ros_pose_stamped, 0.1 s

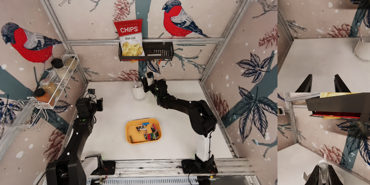R 512 22 247, 82 58 -3, 58 -82 2, 14. L 366 323 214, 92 -6 -39, -6 -100 1, 37. Camera -109 55 858, 63 0 -77, -1 -100 -1
right_pose: {position: {x: 0.5119, y: 0.0216, z: 0.2468}, orientation: {x: -0.682, y: -0.226, z: -0.665, w: 0.202}}
right_gripper: {position: 0.0139}
left_pose: {position: {x: 0.3663, y: 0.3231, z: 0.2135}, orientation: {x: 0.834, y: -0.023, z: 0.551, w: 0.019}}
left_gripper: {position: 0.0365}

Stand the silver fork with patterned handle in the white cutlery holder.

right_pose: {position: {x: 0.5147, y: 0.0194, z: 0.2126}, orientation: {x: -0.684, y: -0.225, z: -0.664, w: 0.202}}
right_gripper: {position: 0.0000}
left_pose: {position: {x: 0.3663, y: 0.3231, z: 0.2137}, orientation: {x: 0.834, y: -0.023, z: 0.551, w: 0.019}}
left_gripper: {position: 0.0370}
